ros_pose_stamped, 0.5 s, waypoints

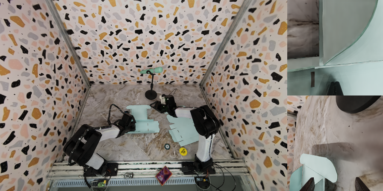R 437 -46 63, 50 68 -55, 4 -64 -76, 55. L 285 125 16, 49 -30 -82, 1 -94 35, 0. Camera -129 63 868, 65 -3 -76, -2 -100 2
right_pose: {position: {x: 0.4366, y: -0.0463, z: 0.0627}, orientation: {x: -0.874, y: 0.093, z: -0.241, w: 0.412}}
right_gripper: {position: 0.0546}
left_pose: {position: {x: 0.2848, y: 0.1254, z: 0.0163}, orientation: {x: 0.952, y: 0.049, z: 0.250, w: 0.170}}
left_gripper: {position: 0.0000}

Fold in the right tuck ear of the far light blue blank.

right_pose: {position: {x: 0.4379, y: -0.0446, z: 0.0584}, orientation: {x: -0.866, y: 0.083, z: -0.246, w: 0.427}}
right_gripper: {position: 0.0557}
left_pose: {position: {x: 0.2758, y: 0.1264, z: 0.0067}, orientation: {x: 0.959, y: 0.047, z: 0.227, w: 0.164}}
